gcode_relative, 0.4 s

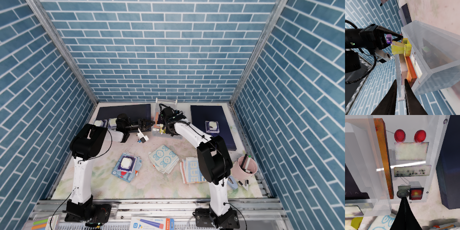R 431 -100 91, 43 -6 -90, -12 -99 1, 0. L 469 44 113, 22 -97 -1, 39 10 -91, 16. Camera -30 -91 800, 64 1 -77, 3 -100 1

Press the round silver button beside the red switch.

T1 G91 G1 X-18.1 Y-2.0 Z28.6 A-0.8 B1.3 C-0.5 S0.0
T2 G91 G1 X0.0 Y0.0 Z0.0 A0.0 B0.0 C0.0 S15.3
